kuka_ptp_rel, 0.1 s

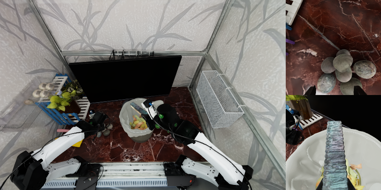R joints 47 55 66 -40 -1 0, 212 -79 336, 60 64 -48, 73 -69 0, 23. L joints -29 67 43 -45 -26 -46, 252 248 118, 51 22 -83, 37 -93 -2, 49. Camera -122 -65 894, 65 -1 -76, -1 -100 0

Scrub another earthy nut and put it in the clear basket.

R: GRIP(0.0)
L: PTP_REL {A1 -0.23, A2 0.45, A3 -0.24, A4 0.08, A5 -0.01, A6 -0.18}
L: GRIP(50.0)
